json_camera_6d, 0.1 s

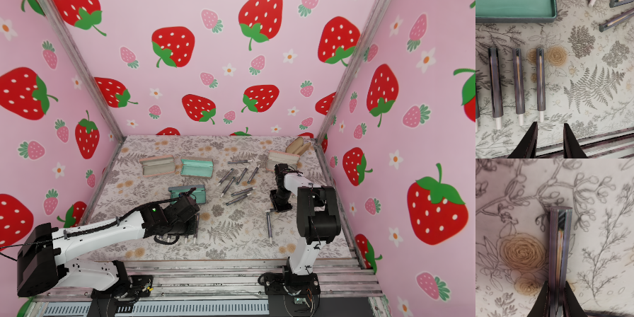R 180 230 965, -4 64 77, 22 75 -62, 14. L -177 259 810, 21 33 92, 98 -11 -18, 27. Camera 893, 3 -65 -76
{"right": {"position": [0.180, 0.230, 0.965], "rotation": [0.974, -0.145, 0.172, 0.221, 0.753, -0.620], "gripper": 0.014}, "left": {"position": [-0.177, 0.259, 0.810], "rotation": [-0.043, -0.935, 0.351, 0.976, -0.114, -0.184], "gripper": 0.027}}

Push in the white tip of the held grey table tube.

{"right": {"position": [0.180, 0.217, 0.948], "rotation": [0.974, -0.157, 0.164, 0.223, 0.792, -0.568], "gripper": 0.000}, "left": {"position": [-0.165, 0.252, 0.813], "rotation": [0.015, -0.970, 0.242, 0.962, -0.052, -0.268], "gripper": 0.003}}
